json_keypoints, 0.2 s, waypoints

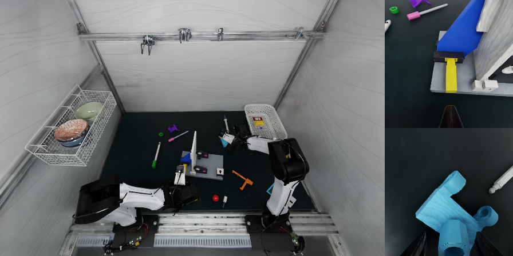R 437 -200 33, 53 14 -83, 75 -52 40, 53. L 196 97 64, 83 -8 -55, -9 -100 1, 0. Camera -134 37 862, 65 1 -76, 0 -100 -1
{"right": {"points": [372.6, -216.4, 133.2, 409.3, -180.8, 18.6, 464.3, -218.8, 47.7]}, "left": {"points": [96.1, 106.8, 130.8, 194.7, 87.2, 64.5, 196.5, 107.1, 64.3]}}

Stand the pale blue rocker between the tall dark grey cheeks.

{"right": {"points": [375.4, -214.9, 134.9, 412.4, -178.9, 20.5, 467.5, -217.8, 49.6]}, "left": {"points": [96.3, 106.9, 131.3, 194.5, 87.1, 64.4, 196.5, 107.4, 64.4]}}
